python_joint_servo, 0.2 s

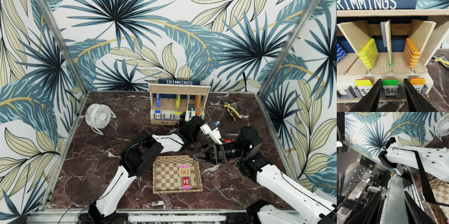R joints 25 60 34 24 -74 55, 160 -49 284, -18 98 -1, 55 9 -83, 43. L joints -49 135 90 26 -44 -13, 490 -73 101, 96 -7 -27, -7 -100 0, 44. Camera -115 58 879, 62 -2 -78, -1 -100 2
right.servo_j([0.443, 1.047, 0.592, 0.427, -1.291, 0.953])
right.gripper.move(0.043)
left.servo_j([-0.852, 2.355, 1.579, 0.452, -0.765, -0.218])
left.gripper.move(0.044)

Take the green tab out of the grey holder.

left.servo_j([-0.841, 2.365, 1.588, 0.461, -0.758, -0.215])
left.gripper.move(0.045)
